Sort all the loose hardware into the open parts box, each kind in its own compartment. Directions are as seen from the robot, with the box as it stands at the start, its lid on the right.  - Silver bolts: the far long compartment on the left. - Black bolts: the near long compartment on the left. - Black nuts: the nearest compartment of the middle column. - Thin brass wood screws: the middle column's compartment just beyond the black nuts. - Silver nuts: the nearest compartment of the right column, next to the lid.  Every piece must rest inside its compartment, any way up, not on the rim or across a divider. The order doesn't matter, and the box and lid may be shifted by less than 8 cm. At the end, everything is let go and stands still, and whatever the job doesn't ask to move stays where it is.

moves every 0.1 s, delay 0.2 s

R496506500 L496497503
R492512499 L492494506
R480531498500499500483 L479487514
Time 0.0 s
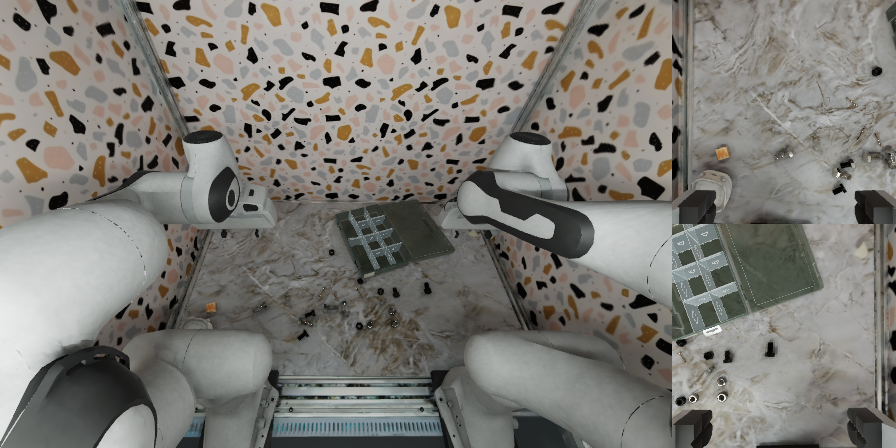C550 R592647367499600497600501498078e592560254 L440648366500600498600500503078e441561252

R469549497501498500483 L467481522
R457568496500497500482 L453474531499501500500
R450579494500497500488 L445469537
R448585494499498500487 L447471536497501500500
R447586494499498500500 L452475534496501501500
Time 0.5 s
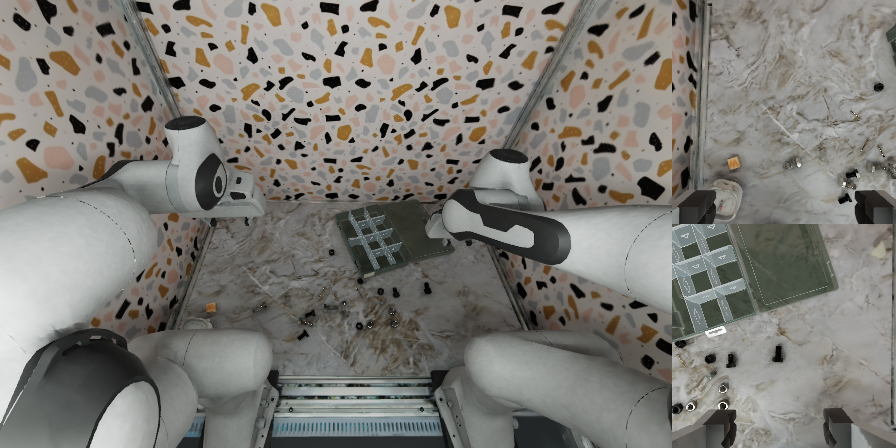C550 R580664366500600500600500503039e591558264 L427638375501600503600499504078e441559257

R448587494498498501500 L464484526495501501500
R447587495498498501500 L475490519495501501500
R452581496497499501500 L485496511495502501500
R456576496497499501500 L491500505496502501500
R465559499497499501500 L494501501496502500500
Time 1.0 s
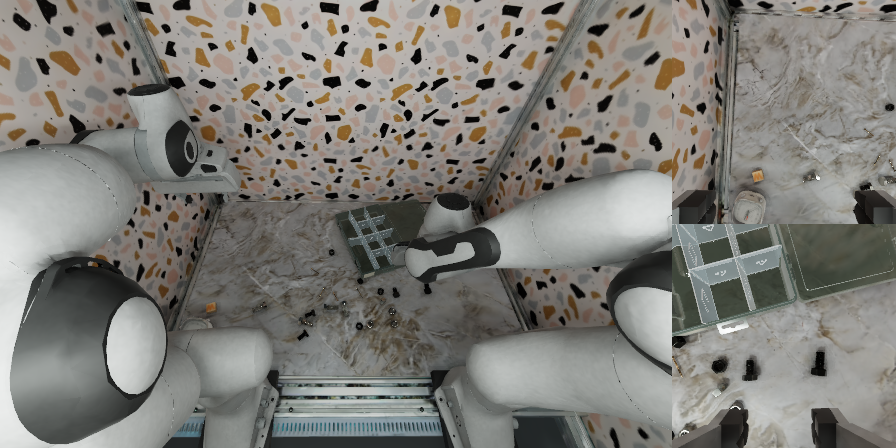C550 R563692364501600502600499507036e587555290 L417631384500600503600499504078e440556265

R472545502 L495502499496501500500
R482529503 L495501499496501500500
R489517503 L496501499496501500500
R494509503 L496501500497501500500
R496506502 L497501501
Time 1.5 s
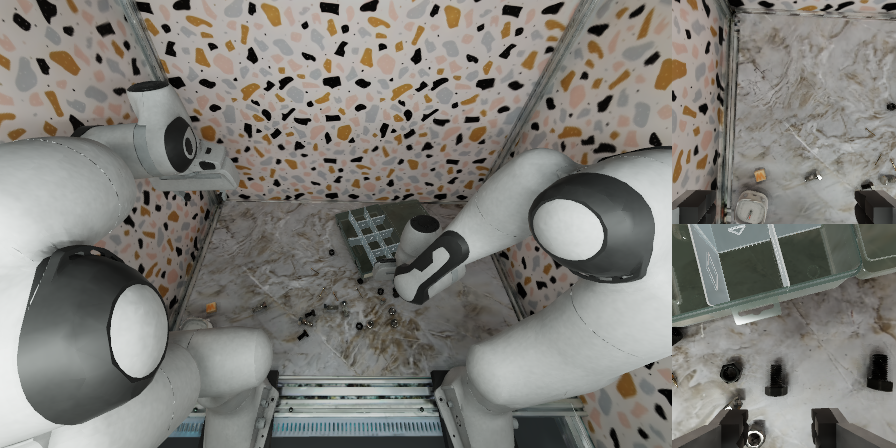C550 R556704364500600500600500508036e584558310 L416631383501600501600499504078e440556267

R497505501 L498501501
R497505500
R497505500
R498504500
R499503500
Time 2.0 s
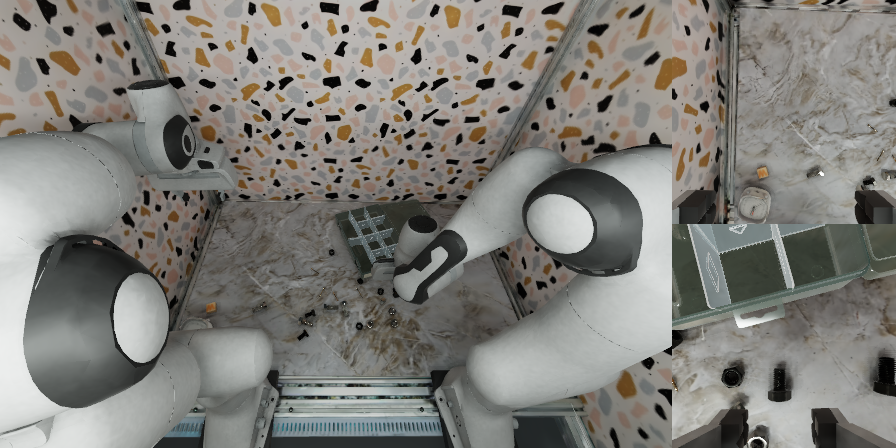C550 R555705364500600500600500508036e583559313 L415632384500600499600500503078e439555269

R499501501
hold
hold
hold
hold
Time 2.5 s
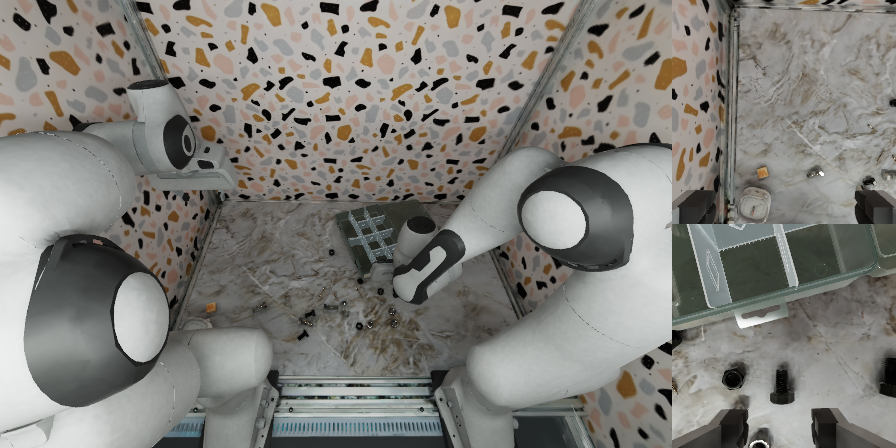C550 R554706364500600500600500507036e583559314 L415632384500600499600500503078e439555269

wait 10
L501501499
R499505502 L501501499
R498511504500499500500 L501501499
R498525505500498500500
R497538506500497500500
R498547505
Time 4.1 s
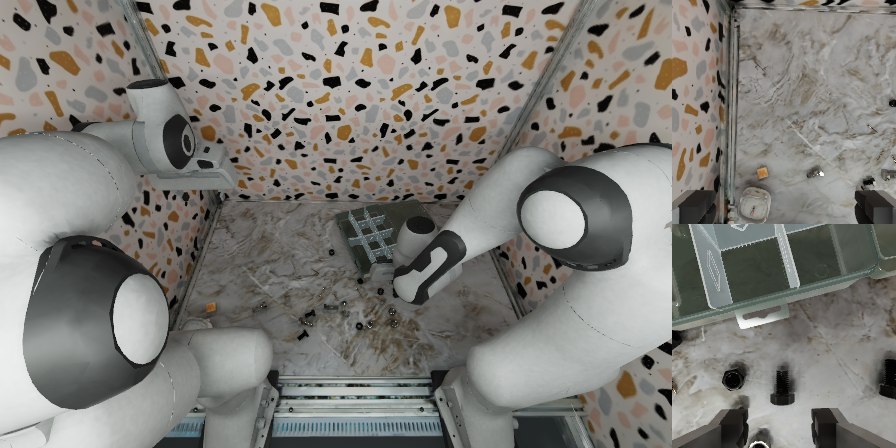C550 R554706365500600501600500509036e582561317 L415632384500600499600500503078e439556269

R498551504
R498546504
R499539504
R499529503
R500521502
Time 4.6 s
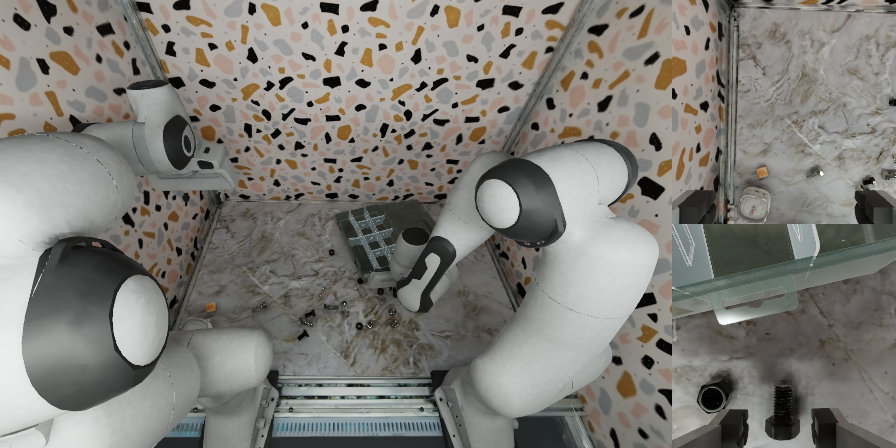C550 R554720364500600500599500511036e576568329 L416632384501600499600500503078e439556268

R501513500
R502507499
R502505500
R502504500
R502504500
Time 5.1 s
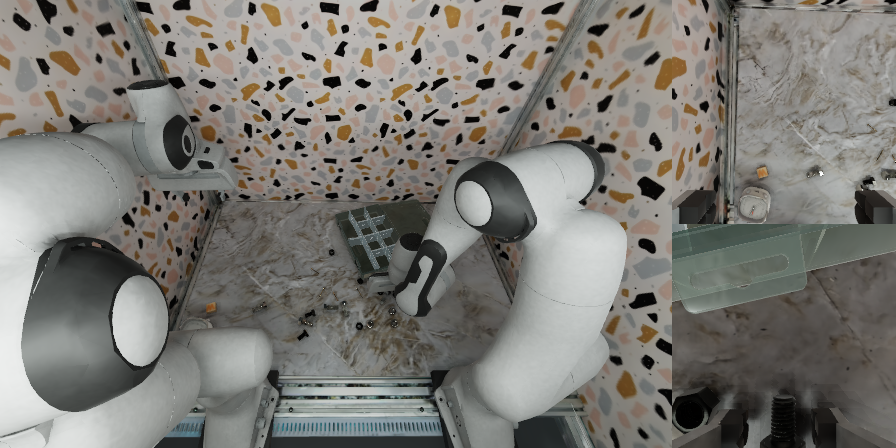C550 R554723364501600499599499511036e573571333 L416632384501600499600500503078e439556268

R501504500
R501504500
R501504500
R501504500
R501503499
R501502500
R500501500
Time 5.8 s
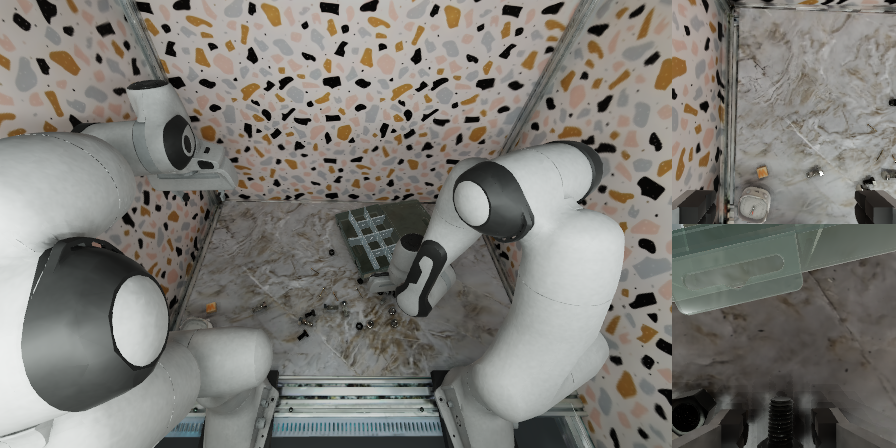C550 R555724364500600500599500511036e572572333 L416632384501600499600500503078e439556268

hold
hold
hold
R500500501500500500472
R500500501500500500472
R500500501500500500484
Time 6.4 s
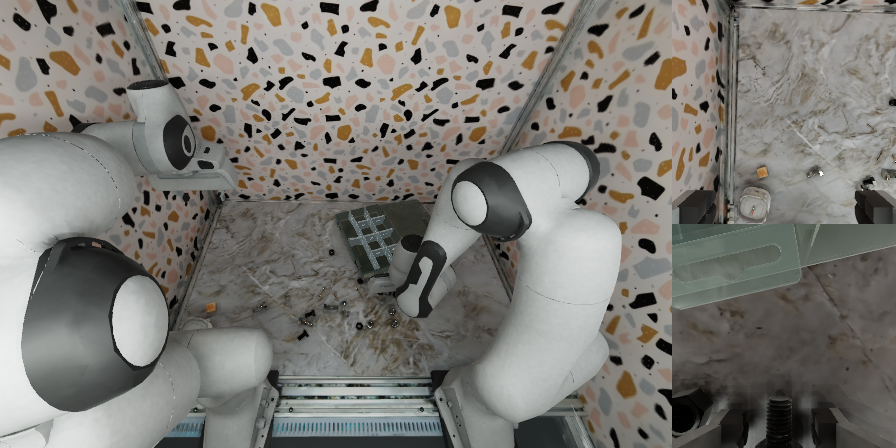C550 R555724364500600500599500511019e572572334 L416632384501600499600500503078e439556268

R500500501500500500495
R500500501500500500495
R500500501500500500495
R500494501
R500488501
R496470505500504500490
R492453509500508500490
R482442524499520500490
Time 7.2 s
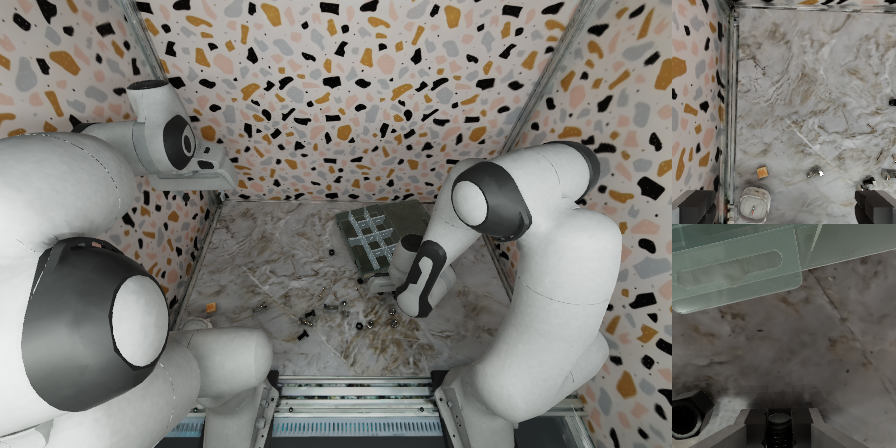C550 R553722365499600500600501509013e574570330 L416632384501600499600500503078e439556268

R474437537500531499490
R462448551500543499490
R452463558499551499490
R448480558498553500490
R446494557497552500490
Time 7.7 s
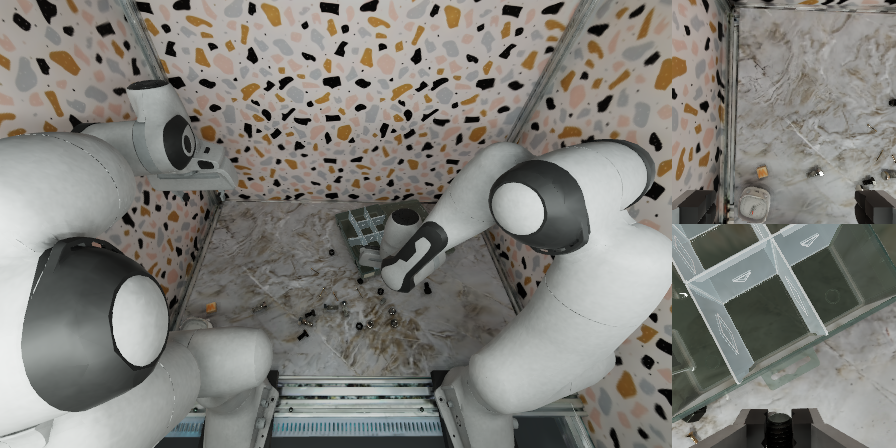C550 R543705380499600503596501470013e577565324 L416632384501600499600500503078e439556268

R456504547496543500490
R465509539496535500490
R478510525496523500490
R488509514496514500490
R494513506496507500490
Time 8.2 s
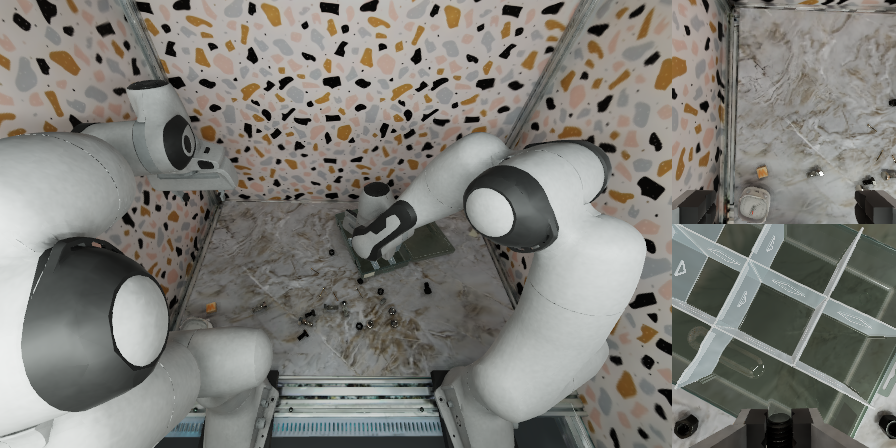C550 R527704398500600503567502426013e571569329 L416632384501600499600500503078e439556268

R497518501496504500490
R498524499497503500490
R497529499498502501490
R496531501
R496532501
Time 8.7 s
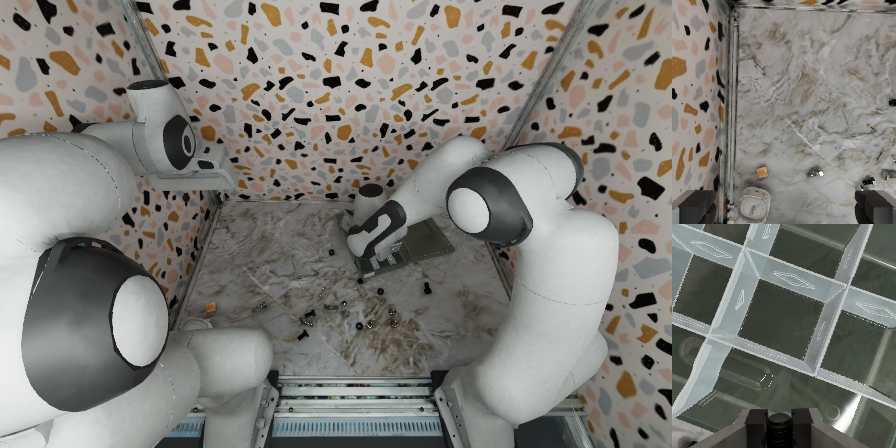C550 R527710398501600501564500423013e568574334 L416632384501600499600500503078e439556268

R496525502
R496518503
R495509503
R495502504
R496498503
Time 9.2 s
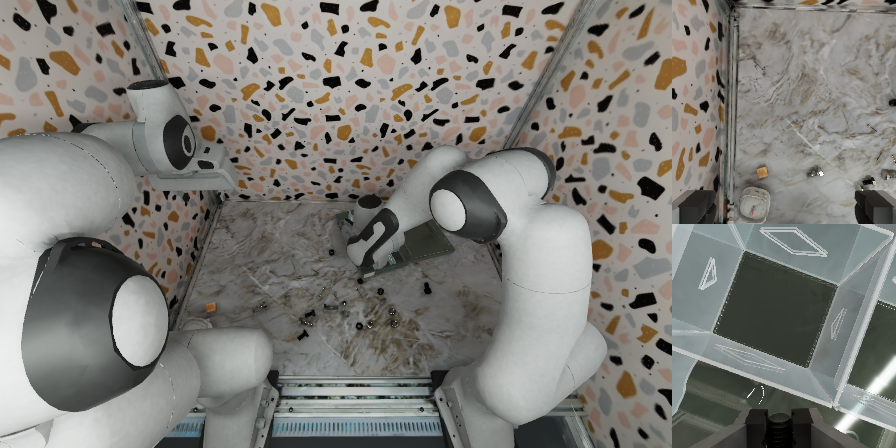C550 R527720398501600500564500423013e565579339 L416632384501600499600500503078e439556268

R496497502
R498497499
R500498497
R500498497
R500498497
R500498497
R500498497
R500498497
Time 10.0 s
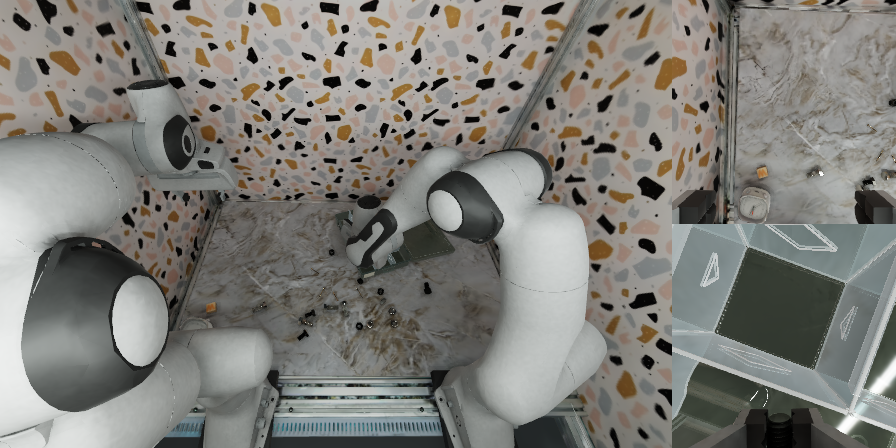C550 R527720399500600500563500423013e564580339 L416632384500600500600500503078e439556268

R501498497
R502498497
R502498498
R501497498
R501497499
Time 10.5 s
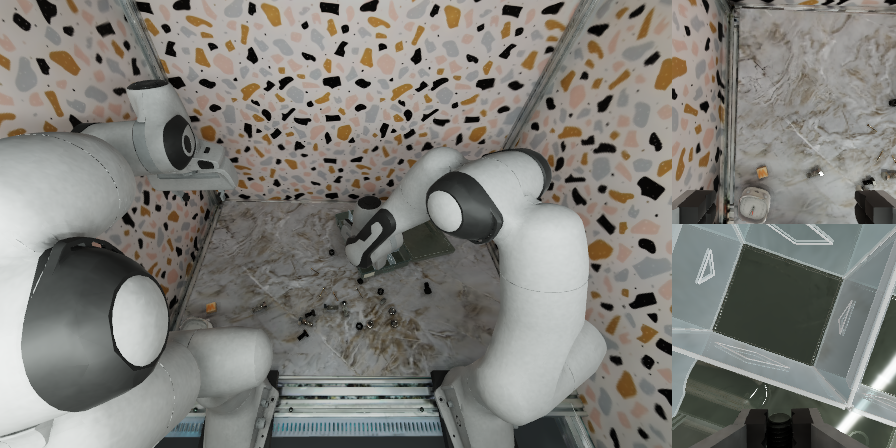C550 R527721398500600500563500422013e564580339 L416632384500600500600500503078e439556268

R500496499
R500497499
R500498500
R500499500
hold
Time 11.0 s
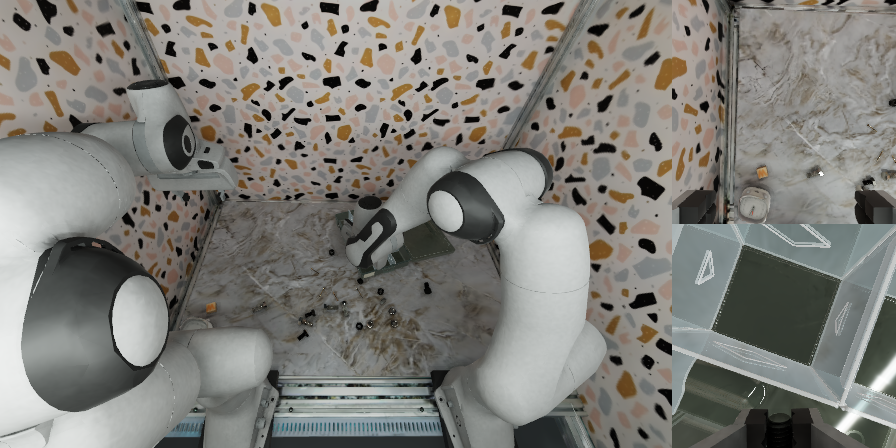C550 R527720398499600501563501423013e564579339 L416632384500600500600500503078e439556268

hold
hold
R500500500499500499515
R500500500499500499515
R500500500499500499514
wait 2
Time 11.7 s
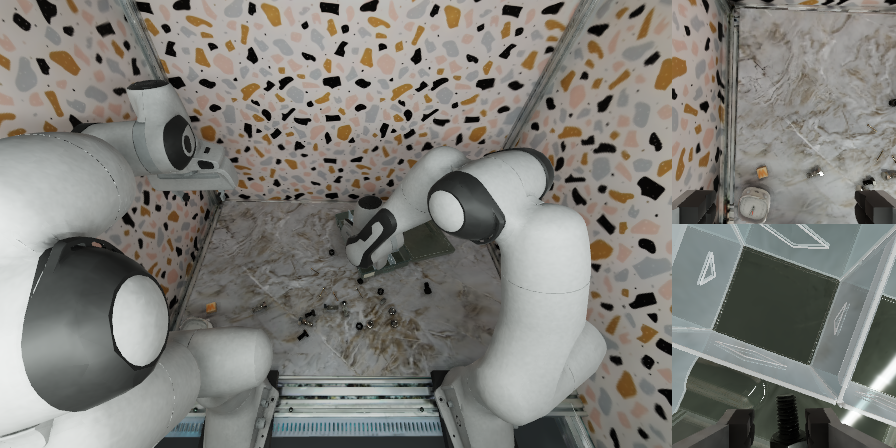C550 R527720398500600500563501423027e564579338 L416632384500600500600500503078e439556268

hold
hold
hold
R500494501
R500487501
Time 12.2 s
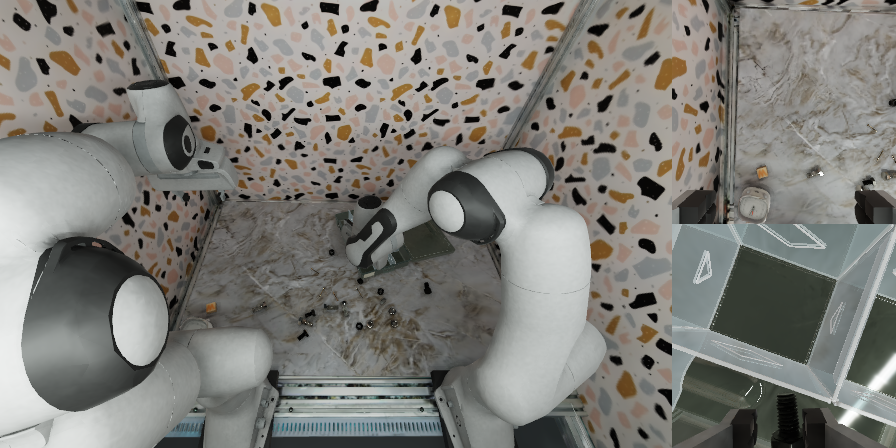C550 R527720397500600500563500423026e565578338 L416632384500600500600500503078e439556268

R500472501
R500458500
R493457500
R487461499500501501500
R467476502500502501505
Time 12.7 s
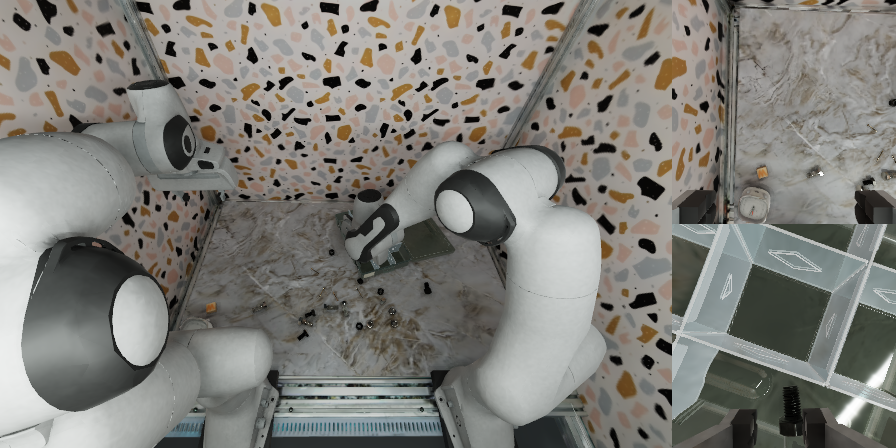C550 R526709399501600500563499422026e565575334 L416632384500600500600500503078e439556268

R448490506500504501505
R435500511500505500507
R429507515499506500506
R442513516499505500500
R457518517499505500500
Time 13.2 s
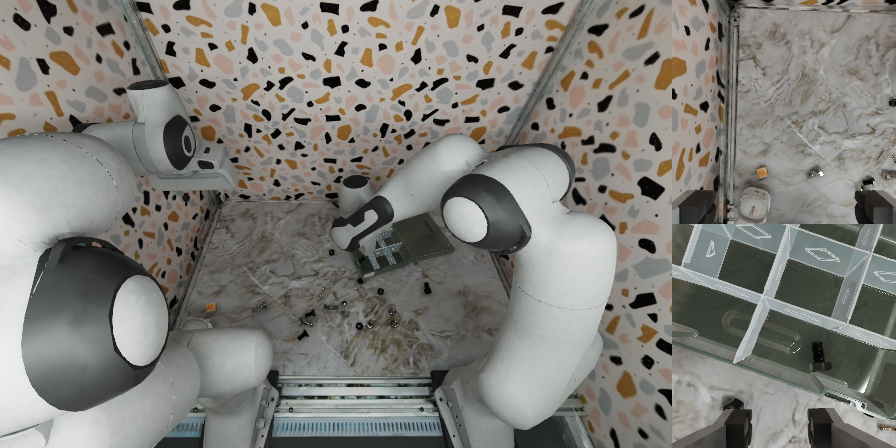C550 R510701400500600501562500421034e563573330 L416632384500600500600500503078e439556268

R477519515499504500500
R489516512499503500500
R496513509
R498509507
R498508506
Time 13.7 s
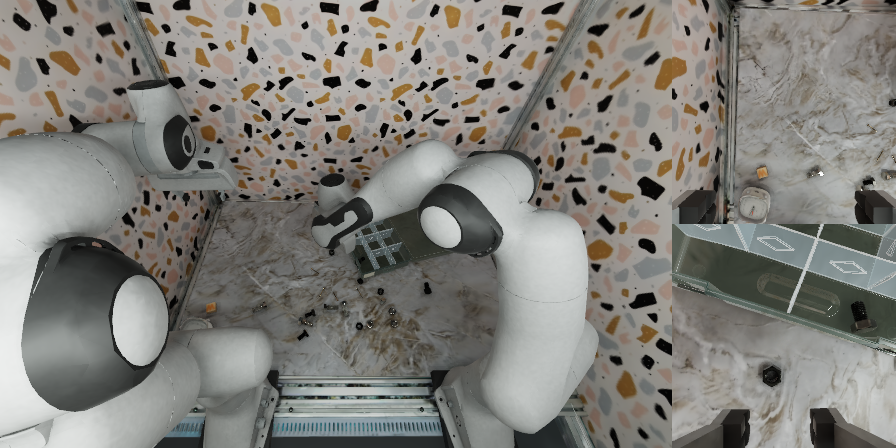C550 R500704403501600500560499420034e557578333 L416632384500600500600500503078e439556268

R498507506
R499507506
R500506504
R500504503
hold
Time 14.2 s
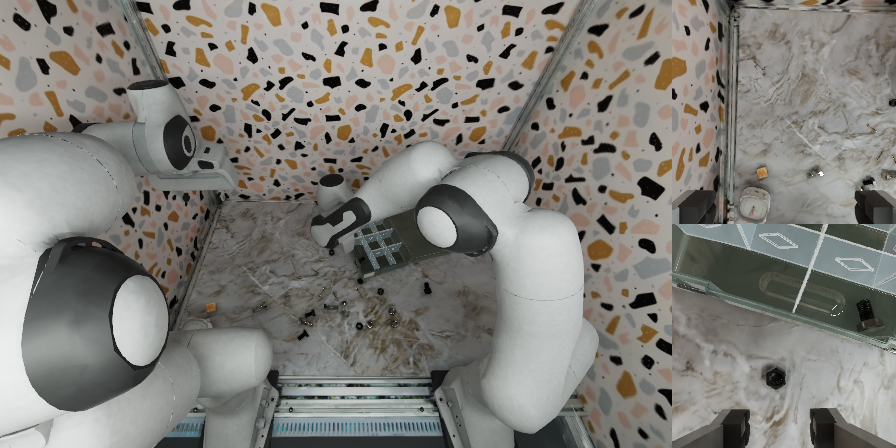C550 R500705404501600500559499419034e557580334 L416632384500600500600500503078e439556268

hold
R498498498
R499498498
R500499498
hold
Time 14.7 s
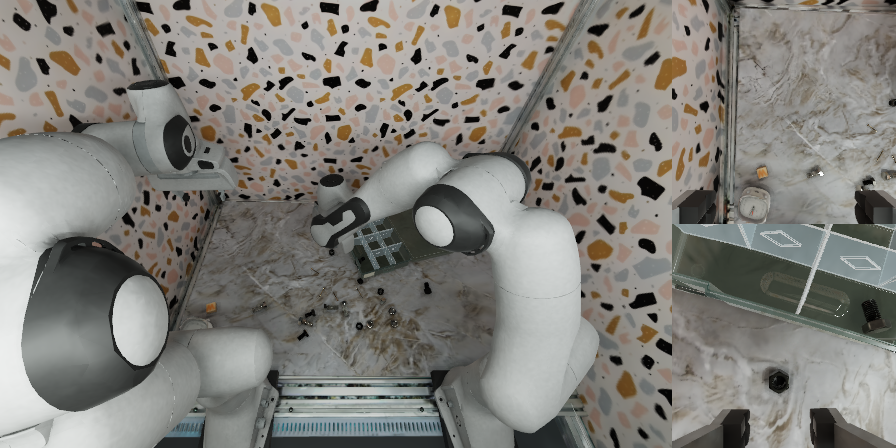C550 R499706405500600499558499419034e557581335 L416632384500600500600500503078e439556268

R502499500
R502499500
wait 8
R499505502
R496511504
R495524506
R494537508
R493545509
R493549509
R494543509
